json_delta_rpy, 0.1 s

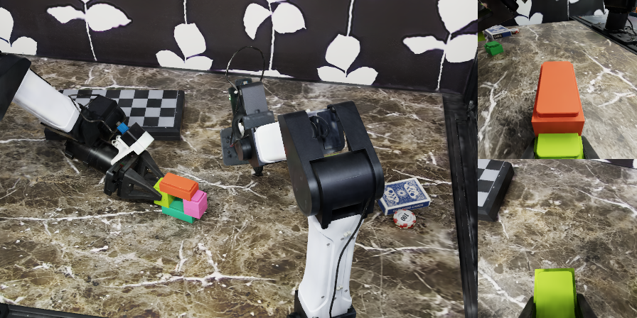R 390 -127 100, 73 23 -64, 31 -95 1, 31. L 303 19 44, -28 -93 -25, -96 29 1, 31. Camera -565 -276 937, 73 12 -67, 16 -99 0

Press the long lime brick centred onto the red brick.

{"right": {"position": {"x": -8.6, "y": 7.3, "z": 5.5}, "rotation": {"roll": 0.1, "pitch": 0.0, "yaw": 4.4}, "grip": 0.00}, "left": {"grip": 0.00}}
